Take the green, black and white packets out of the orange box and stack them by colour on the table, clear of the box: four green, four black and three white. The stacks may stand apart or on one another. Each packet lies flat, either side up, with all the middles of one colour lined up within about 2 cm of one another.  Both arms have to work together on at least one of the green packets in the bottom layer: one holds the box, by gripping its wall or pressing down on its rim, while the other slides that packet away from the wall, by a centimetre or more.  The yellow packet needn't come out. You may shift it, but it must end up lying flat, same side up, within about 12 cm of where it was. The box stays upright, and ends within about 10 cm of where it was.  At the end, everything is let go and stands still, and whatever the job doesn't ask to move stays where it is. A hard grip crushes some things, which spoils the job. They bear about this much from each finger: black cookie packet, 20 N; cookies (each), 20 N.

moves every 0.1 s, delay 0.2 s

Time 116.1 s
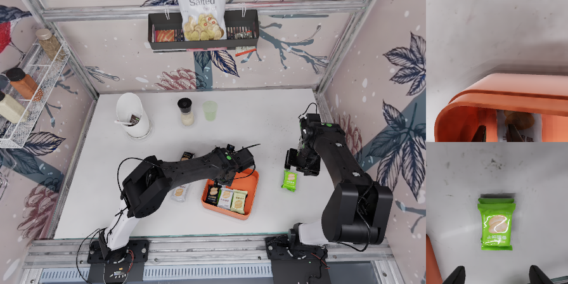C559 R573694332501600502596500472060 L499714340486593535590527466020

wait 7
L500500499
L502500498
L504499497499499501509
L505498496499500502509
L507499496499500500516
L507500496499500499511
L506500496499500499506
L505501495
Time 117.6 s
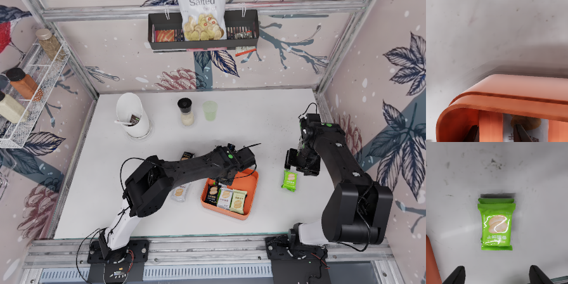C559 R573694332501600502596500472060 L500713340484592535590528467038

L506491494
L508480494
L509473492495499494500
L510466491491497489500
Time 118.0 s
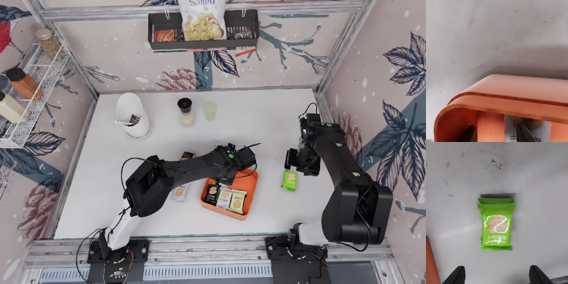C559 R573694332501600502596500472060 L500712340482593533590529467038

L513461490488495484500
L515455493487494481500
L519449494488494477520
L522446494489494475520
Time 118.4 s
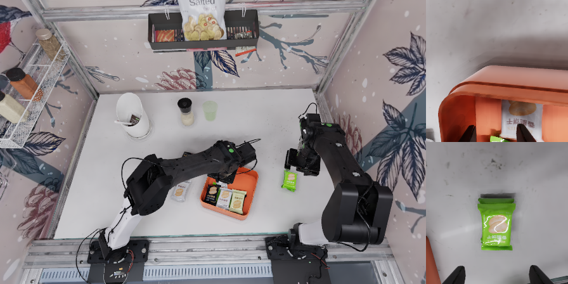C559 R573694332501600502596500472060 L501709339489597520593517468043

L519453493493496480510
L517459493497498485500
L514467493500500489500
L511470494501500491500
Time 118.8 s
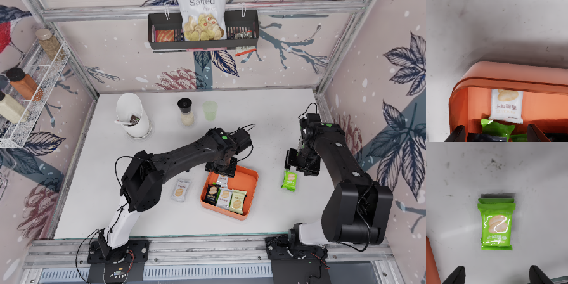C559 R573694332501600502596500472060 L504704338500599511596503472058

L511470497503500491500
L511470498503500492500
L510472499504500492500
L507479501503500494500
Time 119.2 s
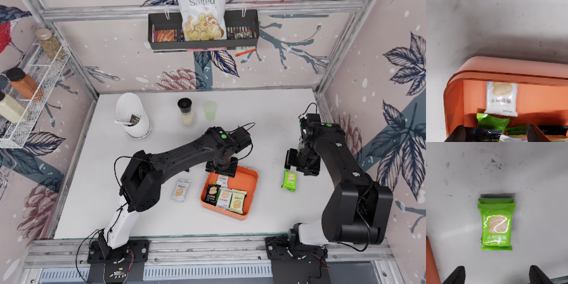C559 R573694332501600502596500472060 L504702337502600509596500473058

L503490499502500497500
L502500499
L502505499
L501506499
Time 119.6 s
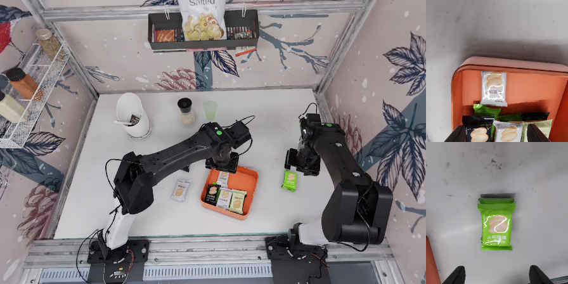C559 R573694332501600502596500472060 L506695338508599512596496473058

L501506499
L500505499
L500505500
L500505500
L499505500
L499505500
L499505500
L499505500
L499505500
L499505500
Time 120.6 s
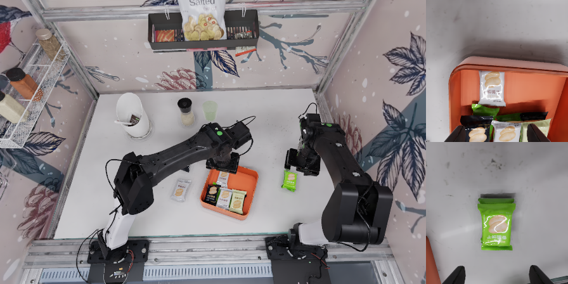C559 R573694332501600502596500472060 L506695338508599512596495473058

L499504500
L499502500
hold
hold
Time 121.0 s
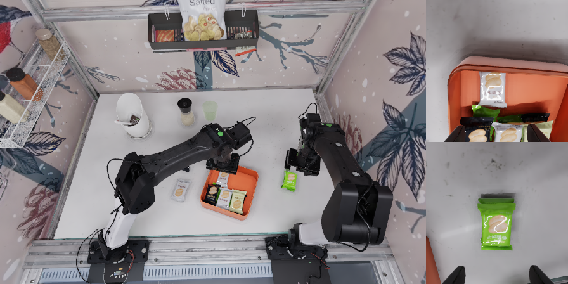C559 R573694332501600502596500472060 L506696337507599512596496473058

hold
L499512502500501500500
L499524504500502500500
L502528506501502499500
L507524510503502497500
L508519511503502496500
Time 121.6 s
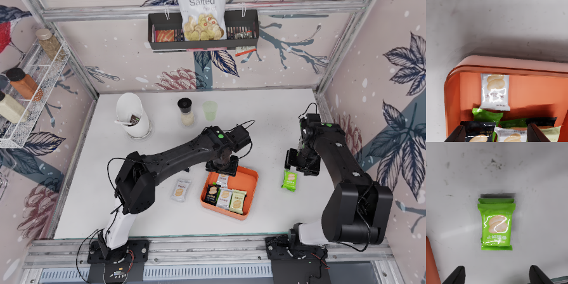C559 R573694332501600502596500472060 L505703337505599510596498472058

L506517509503501496500
L503516507502501497500
L502516505
L502509506
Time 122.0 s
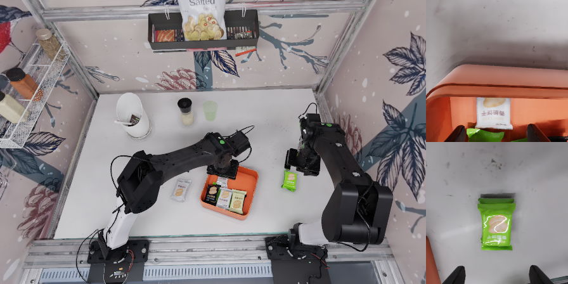C559 R573694332501600502596500472060 L506710337507599512595497470058

L502508506
L501507505500500499500
L500506504
L499507503
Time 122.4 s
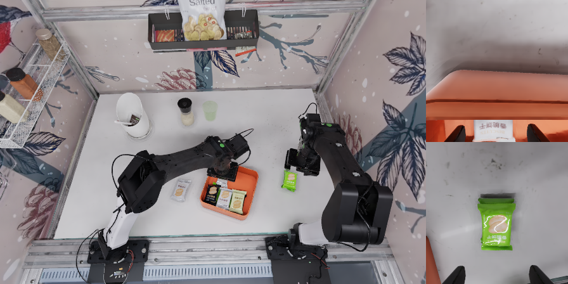C559 R573694332501600502596500472060 L507713338508599512595496470058

L499507503
L499505503
L499506503
L500506502
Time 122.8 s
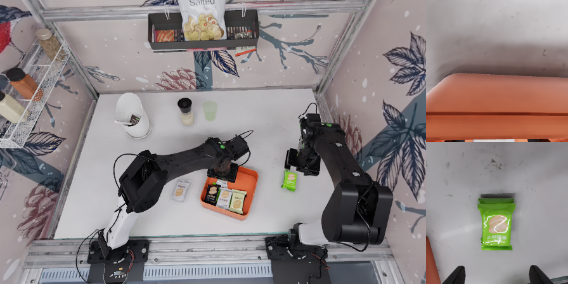C559 R573694332501600502596500472060 L506715338508599512595496470058

L499505502
L498503502499500500500
L498501502
L499500502
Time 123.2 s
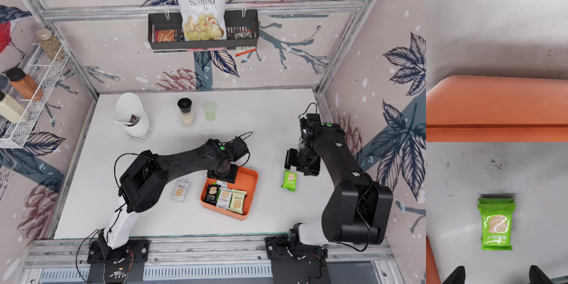C559 R573694332501600502596500472060 L506717337508599512595496470058

L499500502499500500495
L499500502499500500495
L499500502499500500495
L500500502500500500495
L500500502500500500495
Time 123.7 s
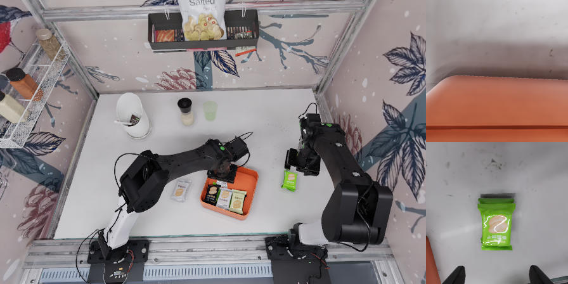C559 R573694332501600502596500472060 L506717337507599512595497470052

L501500502500500499495
L501500502500500499495
L501500501500500499495
L502499501500500499495
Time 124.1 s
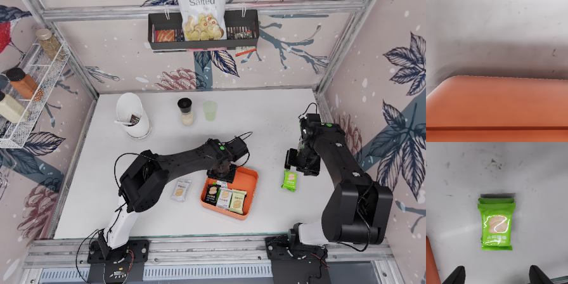C559 R573694332501600502596500472060 L505717338507599512595497470045

L502500501
L502500501
hold
hold
